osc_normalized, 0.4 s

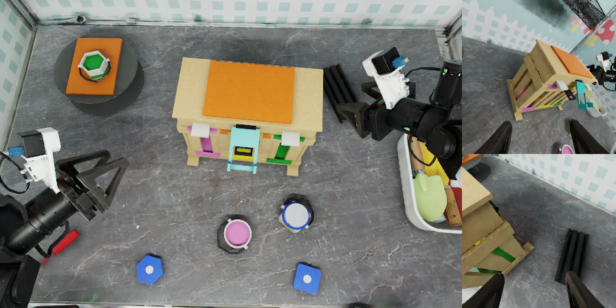R 439 -227 170, 61 55 -58, 65 -76 -4, 67. L 282 211 214, 75 -61 -23, -41 -72 57, 60. Camera 122 1 729, 33 2 -94, 3 -100 -1

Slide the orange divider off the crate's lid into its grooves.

[-0.144, 0.073, 0.258, 0.020, -0.022, 0.183, -0.50, 0.065, -0.025, 0.011, -0.227, 0.085, 0.064, -0.17]
